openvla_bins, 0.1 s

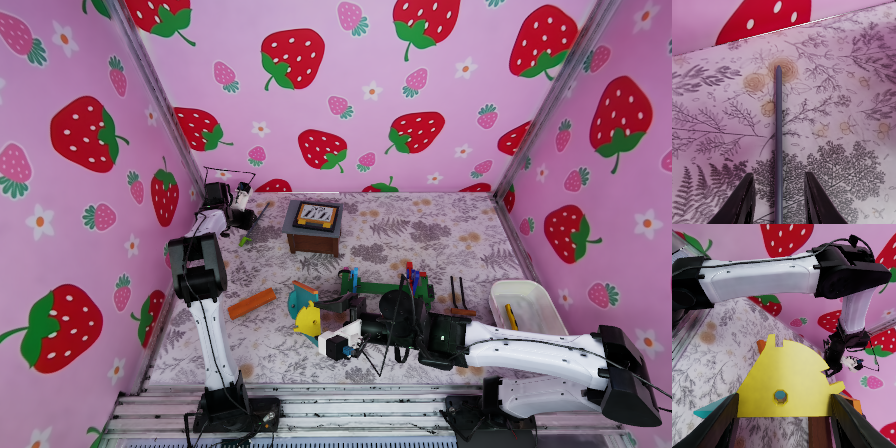R -30 202 644, -93 0 37, -3 -100 -7, 67. L -305 -22 1091, 23 0 97, 94 25 -23, 35. Camera 885, -1 -64 -77

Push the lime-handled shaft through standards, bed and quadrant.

128 128 128 128 128 128 73 128 128 128 128 128 128 95
